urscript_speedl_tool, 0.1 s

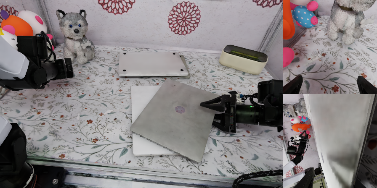R 224 394 383, -84 36 41, 29 93 -23, 50. L -308 350 548, -16 45 88, 98 -4 20, 93. Camera 431, 2 65 76, 100 -4 0

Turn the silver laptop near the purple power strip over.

speedl(in_tool([-0.016, -0.125, -0.039, 0.07, -0.05, -0.11]), a=5) # right
rq_move(156) # right
speedl(in_tool([0.000, 0.000, 0.000, 0.00, 0.00, 0.00]), a=5) # left
rq_move(0) # left
